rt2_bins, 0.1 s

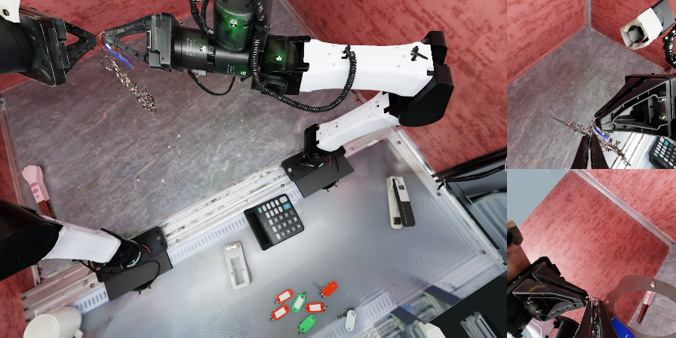R 203 18 450, 51 84 17, 57 -18 -80, 2. L 200 55 467, 49 -59 -64, -76 -64 0, 2. Camera -142 -30 714, 27 -12 -95, -47 -88 -2

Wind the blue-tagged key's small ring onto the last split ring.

0 128 128 127 128 128 129 255 128 128 128 125 125 129 255
